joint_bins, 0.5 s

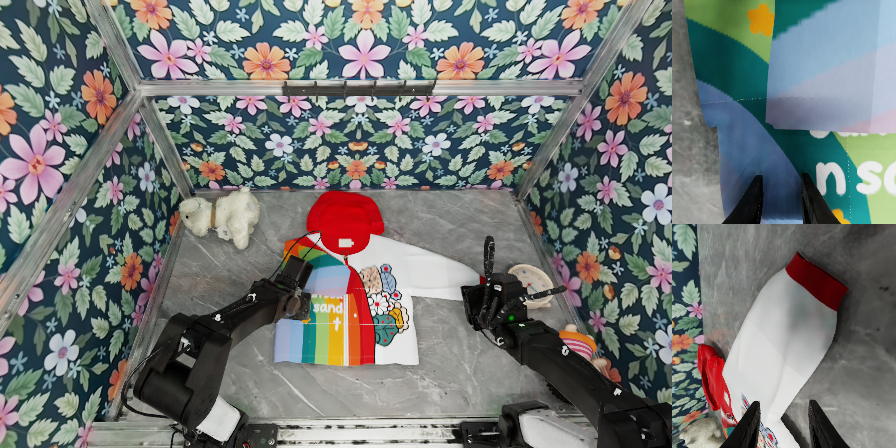R joints 9 65 27 -6 1 81, 308 -262 79, 70 8 -70, -67 -25 -70, 37. L joints -26 90 48 -28 -7 -18, 301 183 31, 35 -3 -94, -10 -99 -1, 27. Camera -94 77 902, 61 -1 -79, -1 -100 0

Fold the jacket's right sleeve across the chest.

129 144 117 159 135 150 101 128 128 128 129 128 128 0
